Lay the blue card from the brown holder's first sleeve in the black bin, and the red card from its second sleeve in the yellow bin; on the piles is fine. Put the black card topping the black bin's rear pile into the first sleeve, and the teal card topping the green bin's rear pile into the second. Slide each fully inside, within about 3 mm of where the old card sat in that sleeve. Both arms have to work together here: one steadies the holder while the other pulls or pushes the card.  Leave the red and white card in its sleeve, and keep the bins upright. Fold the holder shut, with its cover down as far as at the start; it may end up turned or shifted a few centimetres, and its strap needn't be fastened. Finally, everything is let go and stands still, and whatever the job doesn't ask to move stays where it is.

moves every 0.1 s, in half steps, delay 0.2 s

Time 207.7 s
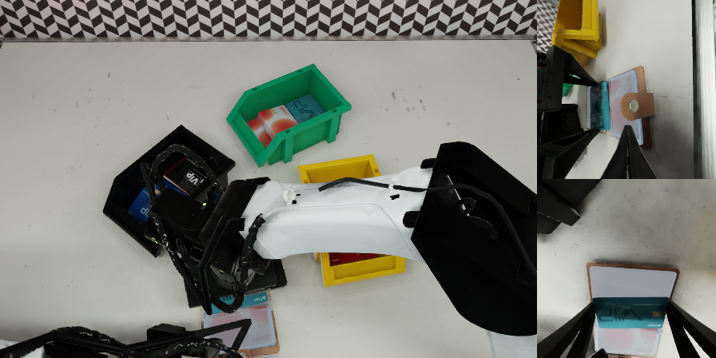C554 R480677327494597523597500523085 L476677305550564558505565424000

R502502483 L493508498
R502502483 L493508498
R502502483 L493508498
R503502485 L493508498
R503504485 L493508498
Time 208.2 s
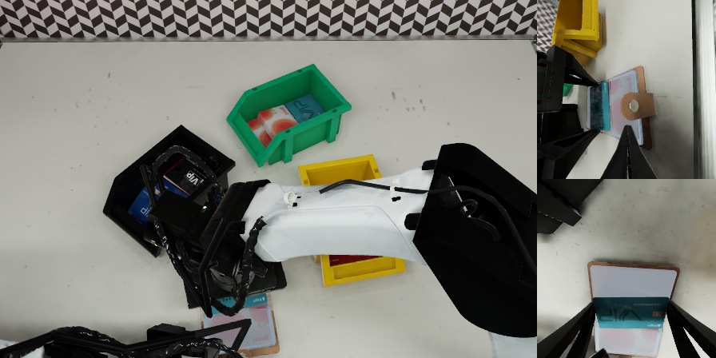C554 R480677327494597524597501522085 L476677305550564558505565424000

R503504485 L493508498
R503504487 L493508498
R503504489 L493508498
R506502490 L493508498
R506502490 L493508498
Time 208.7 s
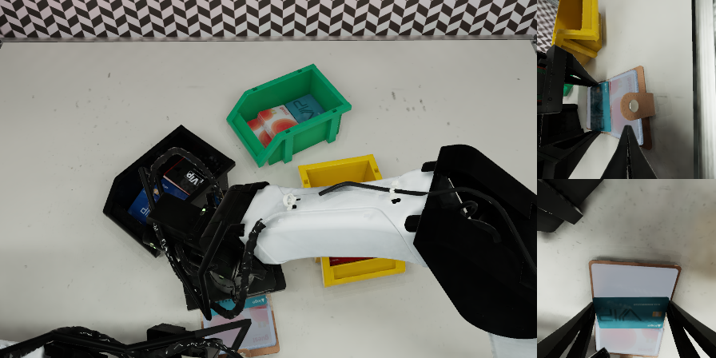C554 R480677326494597524597501522085 L476677305550564558505565424000

R506504492 L493508498
R504502493 L493508498
R505502495 L493508498
R505502495 L493508498
R507502494499500496500 L493508498
R507500494501500498500 L493508498
R507500496503502497500 L493508498
R508498498505502497500 L493508498
R506498501505502497500 L493508498
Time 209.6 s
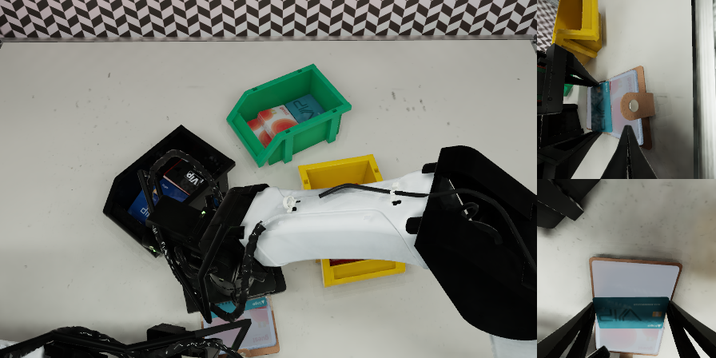C554 R480677325494597524597500523085 L476677305550564558505565424000

R505498503 L493508498
R505498503 L493508498
R505498505 L493508498
R504498507 L493508498
R504498507 L493508498
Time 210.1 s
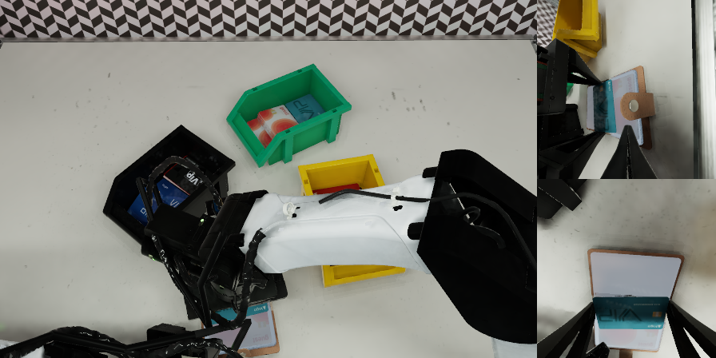C554 R480677323495597524597499523085 L476677305550564558505565424000

R504498509 L493508498
R504498509 L493508498
R504498509 L493508498
R504498507 L493508498
R504498507 L493508498
R504498507 L493508498
R504498507 L493508498
R504498507 L493508498
R504498507 L493508498
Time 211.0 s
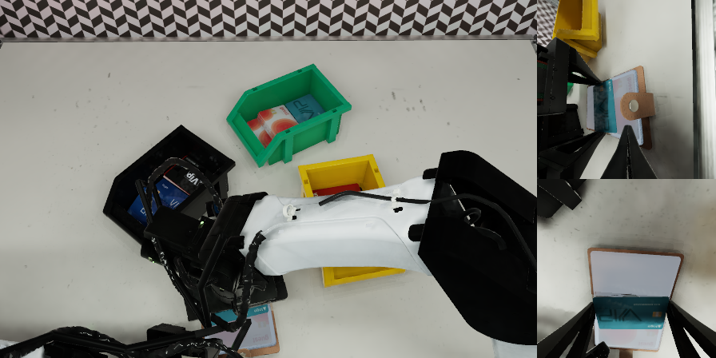C554 R480677323495597525597499523085 L476677305550564558505565424000

R504498507 L493508498
R504498507 L493508498
R502498508 L493508498
R502498508502502500490 L493508498
R500498510 L493508498
R500498508504502501504 L493508498
R498498507 L493508498
R498496507 L493508498
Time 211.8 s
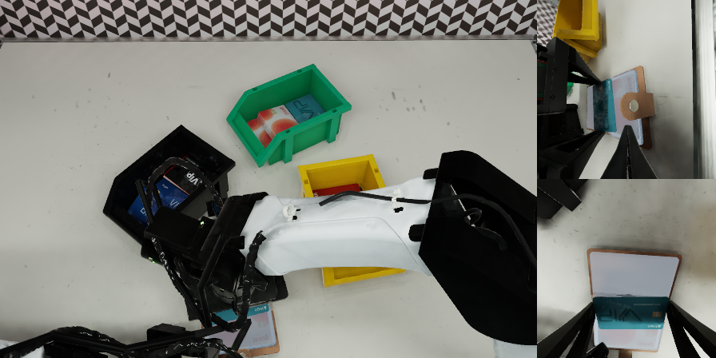C554 R481677323495597526597499523085 L476677305550564558505565424000

R497498511504500501500 L493508498
R495498512 L493508498
R493498512505500503500 L493508498
R491498514505500503500 L493508498
R492498516507500502500 L493508498
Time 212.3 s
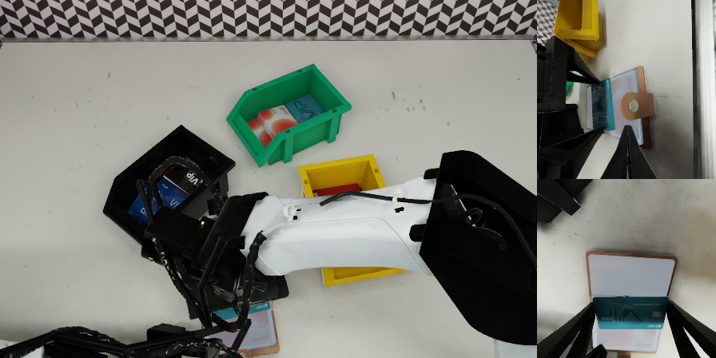C554 R481676324496596527597498523085 L476677305550564558505565424000

R490498519507500502500 L493508498
R490498517507500502500 L493508498
R489500513 L493508498
R488500511 L493508498
R488500509 L493508498
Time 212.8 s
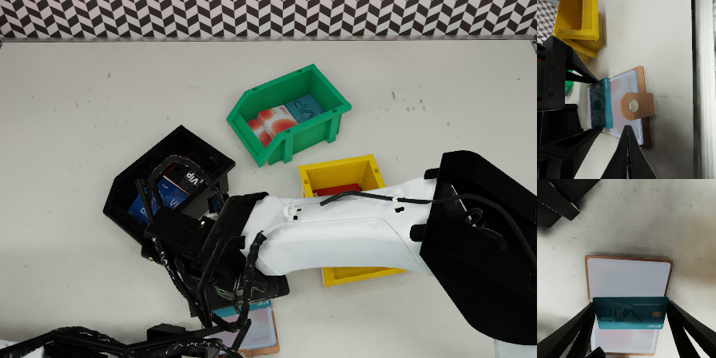C554 R481676325497595530597496522085 L476677305550564558505565424000

R486500510 L493508498
R488502509 L493508498
R487502507 L493508498
R487502505 L493508498
R487502499 L493508498
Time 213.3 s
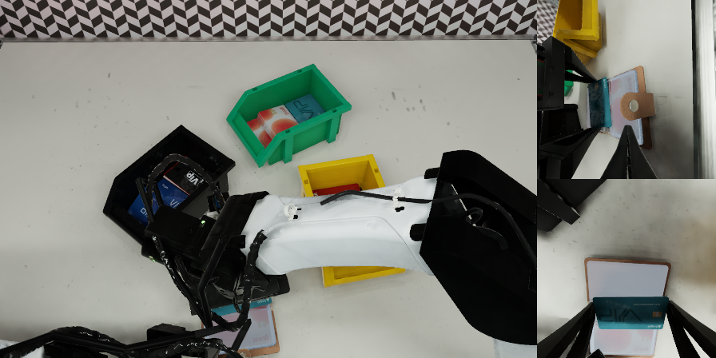C554 R481676326497595531597496522085 L476677305550564558505565424000

R489502497 L493508498
R491502496 L493508498
R493502496 L493508498
R495502495 L493508498
R499502494 L493508498
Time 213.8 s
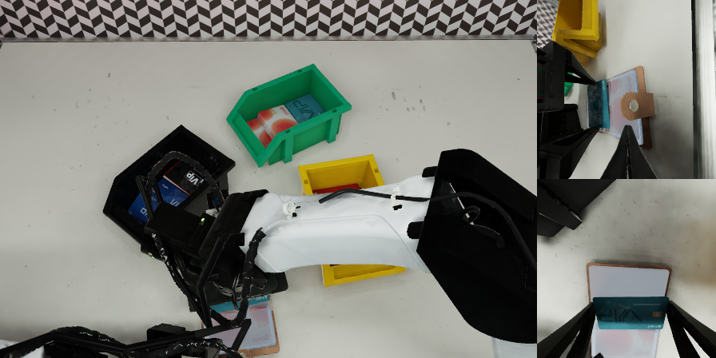C554 R481676327496595532597496522085 L476677305550564558505565424000

R499502494 L493508498
R499500494 L493508498
R499502496 L493508498
R499500496 L493508498
L493508498
L493508498
L493508498
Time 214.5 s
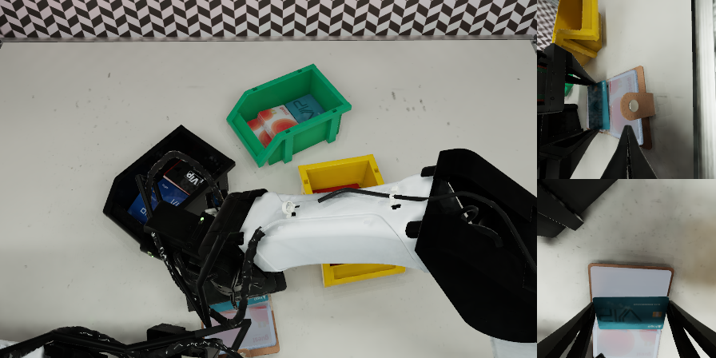C554 R480676327496595531598497522085 L476677305550564558505565424000

R500500498 L493508498
R500502498 L493508498
R501502498 L493508498
R501502496 L493508498
R502502493 L493508498
R502502493 L493508498
R504502491 L493508498
R504502491 L493508498
R503502489 L493508498
R505502486 L493508498
R505504486 L493508498
R507504486 L493508498
R507504486 L493508498
R509504487 L493508498
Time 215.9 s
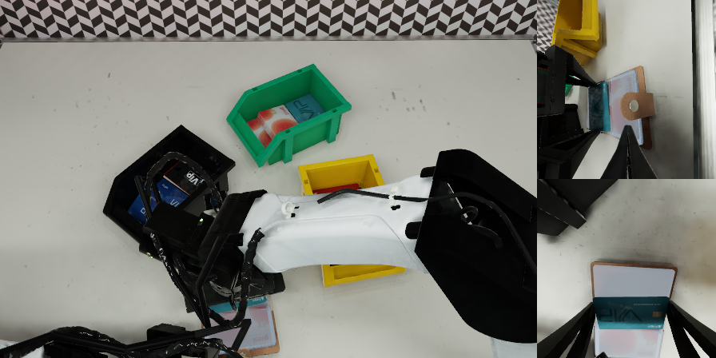C554 R480676327495595531597498522085 L476677305550564558505565424000

R509502487 L493508498
R509504487 L493508498
R509504487 L493508498
R510504489 L494508499
R510502489 L493508498
R510502489 L493508498
R512502489 L493508498
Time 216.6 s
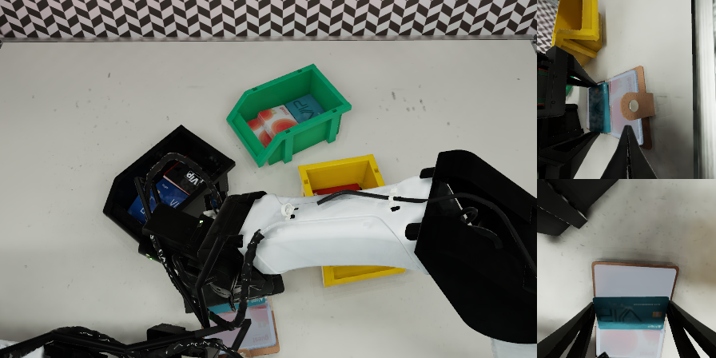C554 R479676327494595531598499522085 L476677305550564558505565424000

R513502487 L493508498
R515504486 L493508498
R517504486 L493508498
R519504485 L493508498
R521504485497498495500 L494508499
R521504485496498493500 L493508498
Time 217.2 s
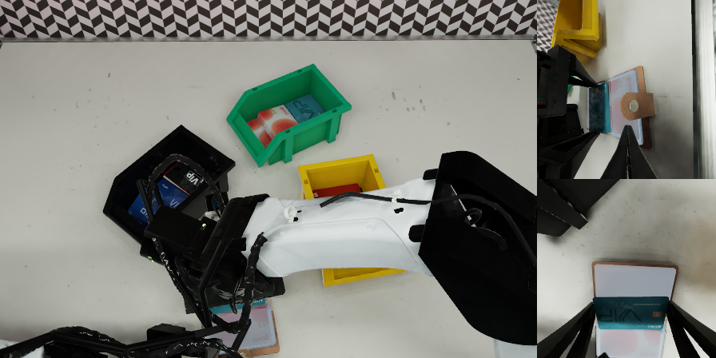C554 R479676326493594532598500521085 L476677305550564558505565424000

R521504485496498493500 L493508498
R521504485496498493500 L493508498
R521504485496498493500 L493508498
R519504485496498493500 L493508498
R519504485496498493500 L493508498
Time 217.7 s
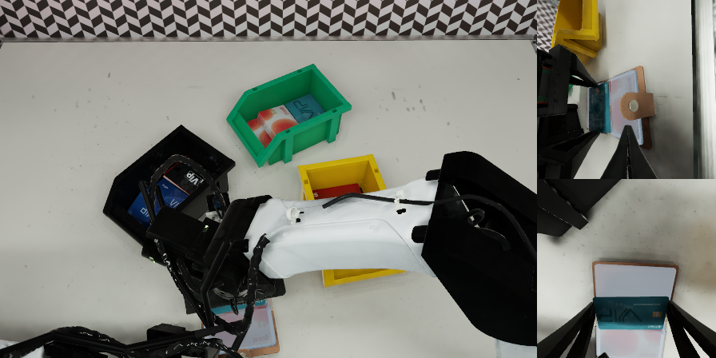C554 R479676326492594533598501521085 L476677305550564558505565424000

R519504485496498491500 L493508498
R519504485496498491500 L493508498
R519504485496498491500 L493508498
R521504485496498493500 L493508498
R521504485494498493500 L493508498
R519504487494498493500 L493508498
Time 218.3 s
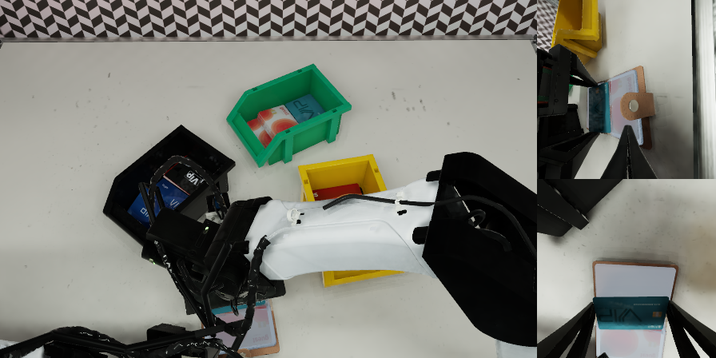C554 R480676326492594533598500521085 L476677305550564558505565424000

R508500498 L493508498
R503498503 L493508498
R501498504 L493508498
R499498506 L493508498
R498498509 L493508498
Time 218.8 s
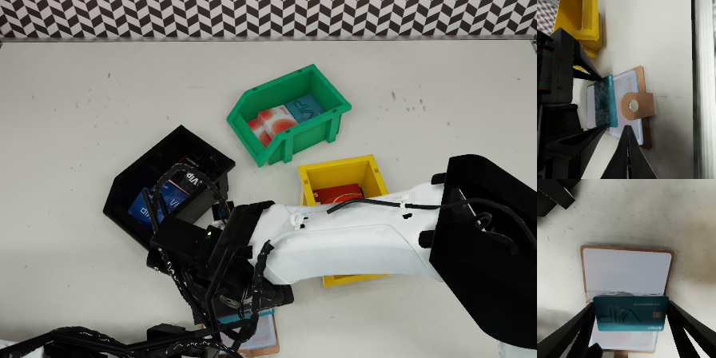C554 R483677323496596529597498522085 L476677305550564558505565424000

R496498509 L494508499
R496498509 L493508498
R496498509 L493508498
R496496509 L493508498
R496496509 L493508498
R496496509 L493508498
R496498509 L494508499
R496498509 L493508498
R496498509 L493508498
R496498507 L493508498
R496498507 L494508499
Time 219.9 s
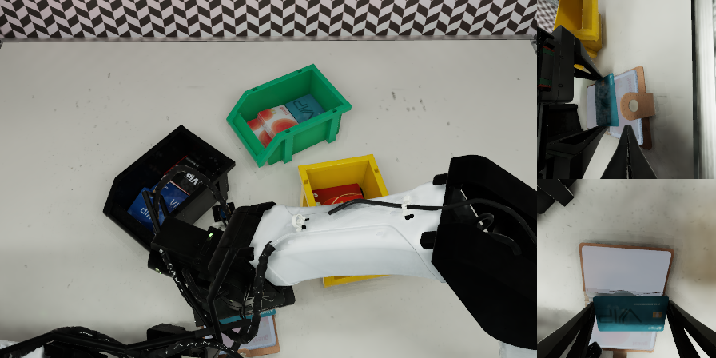C554 R483677322496596529597498523085 L476677305550564558505565424000

R496498507 L493508498
R496498507 L493508498
R495498505 L493508498
R495498505 L494508499
R495498505 L493508498
R497498505 L493508498
R497498503 L493508498
R496498501 L494508499
L494508499
L493508498
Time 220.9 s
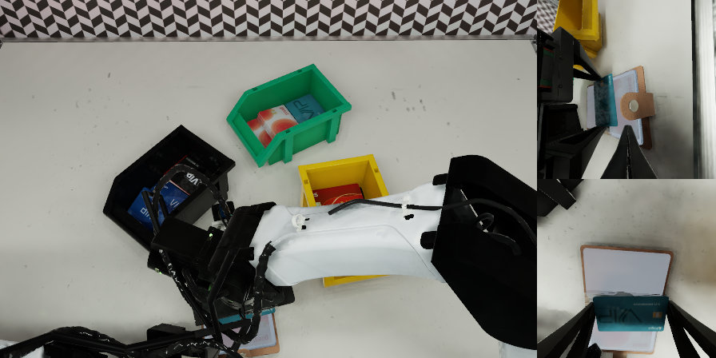C554 R483677323495595530597497523085 L476677305550564558505565424000

L493508498
L493508498
L493508498
R496498501500500502500 L494508499
R495496503 L493508498
R493494506503500503500 L493508498
R494494508 L494508499
R492492510505498503500 L493508498
R491492514507498504500 L493508498
R490492517507498504500 L493508498
R490492517507498504500 L494508499
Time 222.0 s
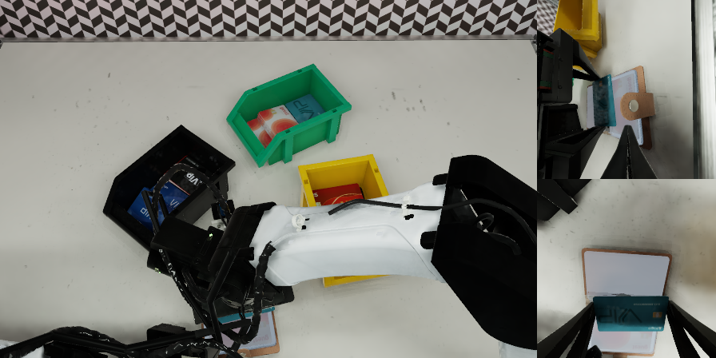C554 R482677324495595532597497523085 L476677305550564558505565424000

R490494519507498504500 L494508499
R490494519509498504500 L493508498
R490496519509498504500 L493508498
R493498520509498502500 L493508498
R496502515 L493508498
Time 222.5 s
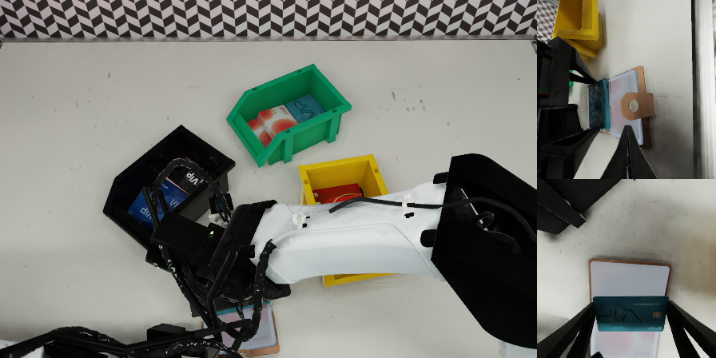C554 R481676326493593536597499523085 L476677305550564558505565424000

R497504511 L493508498
R498506507 L493508498
R499508502 L493508498
R500508502 L494508499
R500508502 L493508498
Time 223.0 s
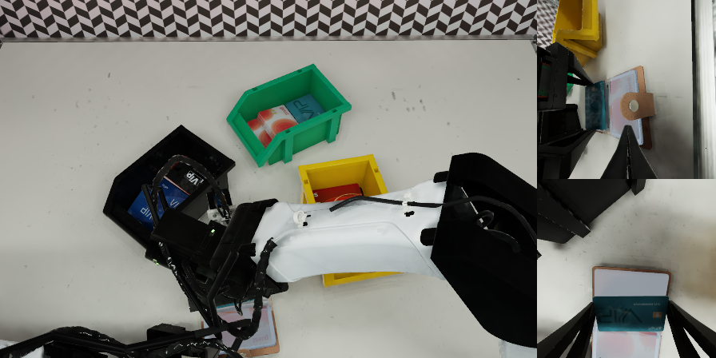C554 R480675328492592539597499523085 L476677305550564558505565424000

R500508502 L493508498
R500506502 L494508499
L493508498
L493508498
L494508499
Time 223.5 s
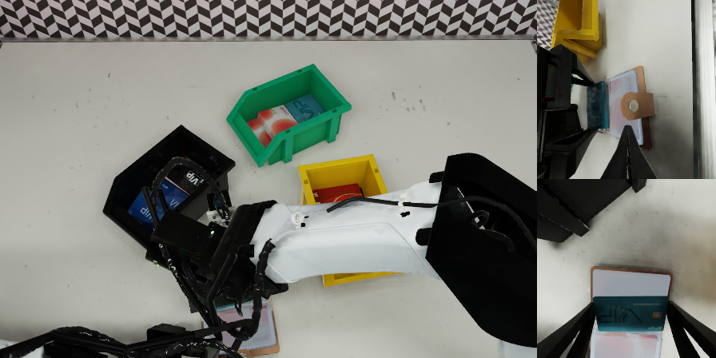C554 R480676329492592539597499524085 L476677305550564558505565424000

L493508498
L493508498
L494508499
R500502498 L493508498
L493508498
L493508498
L493508498
L493508498
L493508498
L494508499
L494508499
L493508498
L493508498
L493508498
R500500498 L493508498
R499500496 L493508498
R499502496 L494508499
R499502496 L493508498
R499500494 L493508498
R499500494 L493508498
R498500492 L494508499
R498500490 L494508499
R495498489 L493508498
R495498489 L493508498
R496498491 L493508498
R496498493 L493508498
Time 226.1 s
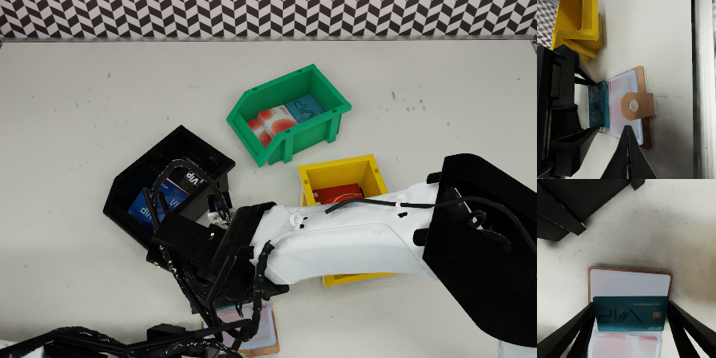C554 R480677328493592539597498524085 L476677305550564558505565424000

R496498493 L494508499
R496498493 L493508498
R499498494 L493508498
R499498494 L493508498
R499498496 L493508498
L494508499
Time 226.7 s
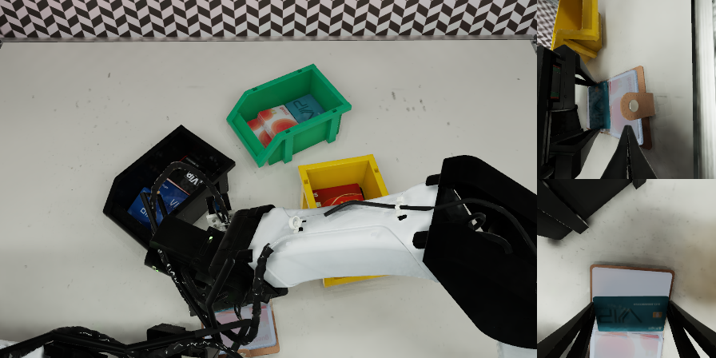C554 R480677328492592539597498523085 L476677305550564558505565424000

L493508498
L493508498
L493508498
L494508499
L493508498
L493508498
L493508498
L493508498
L493508498
L493508498
L494508499
L494508499
L493508498
L493508498
R500498500500502502500 L493508498
R501498504 L494508499
R503500505 L493508498
R506500509 L493508498
R507500511500504500500 L493508498
R509500512 L493508498
R509498512 L494508499
R509500512 L494508499
R509500512 L493508498
R509498512 L493508498
R509498512 L493508498
R509498512 L494508499
R506498509 L494508499
R506498509 L493508498
R504498507 L493508498
R503498503 L493508498
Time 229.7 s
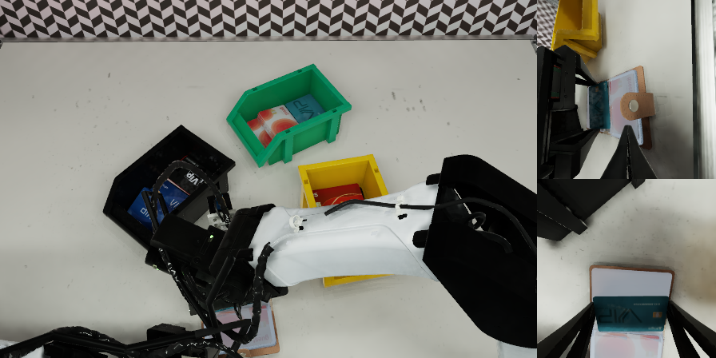C554 R480677328492592539597499522085 L476677305550564558505565424000

L494508499
L494508499
L493508498
L493508498
L494508499
R500496502 L493508498
R500496502 L493508498
R500496502 L494508499
R500496502 L493508498
R500496502 L493508498
L493508498
L494508499
L493508498
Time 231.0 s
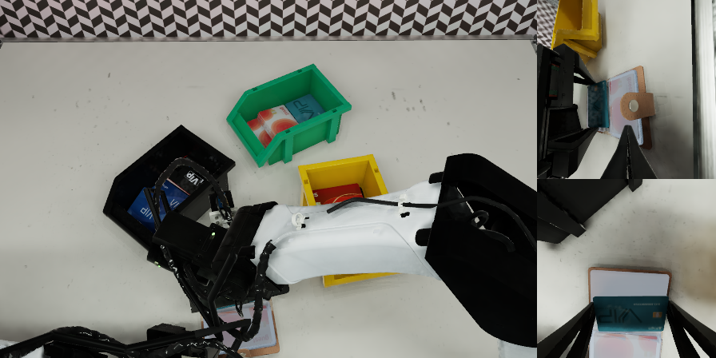C554 R481677329492592539598499522085 L476677305550564558505565424000

L493508498
R498500499 L493508498
R497500497 L494508499
R495500495 L493508498
R494500493500498500500 L493508498
R494500491 L493508498
R493500489 L493508498
R491500488500496500500 L494508499
R490500486 L494508499
R491500488 L493508498
R494500491 L493508498
R494500493 L493508498
